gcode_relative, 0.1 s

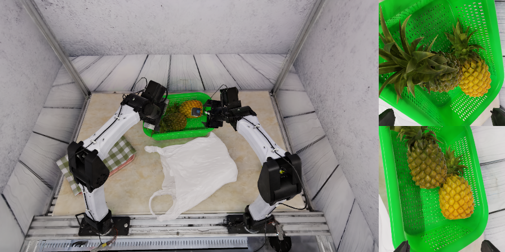R 423 -122 210, 51 53 -68, 83 -9 55, 71. L 431 78 197, 48 -14 -87, 80 -34 49, 92. Camera -109 -49 923, 55 0 -83, -1 -100 0

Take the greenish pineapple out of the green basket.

T1 G91 G1 X0.0 Y0.0 Z0.0 A0.0 B0.0 C0.0 S71.5
T2 G91 G1 X4.3 Y-0.5 Z-5.2 A-0.8 B1.6 C2.5 S91.9
